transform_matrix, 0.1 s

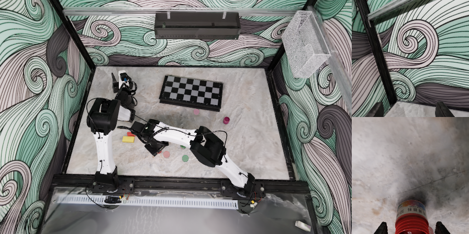R 178 100 30, -1 -2 -100, 72 -69 1, 48. L 537 324 180, 89 40 24, 45 -86 -25, 53. Camera -140 -16 995, 46 3 -89, 3 -100 -2
right matrix: 0.692 0.722 -0.007 0.178 0.721 -0.692 -0.025 0.100 -0.023 0.012 -1.000 0.030; gripper: 0.048
left matrix: -0.107 0.451 0.886 0.537 -0.325 -0.858 0.397 0.324 0.939 -0.246 0.239 0.180; gripper: 0.053

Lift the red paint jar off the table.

right matrix: 0.698 0.716 -0.006 0.179 0.715 -0.698 -0.020 0.101 -0.018 0.010 -1.000 0.028; gripper: 0.047
left gripper: 0.052
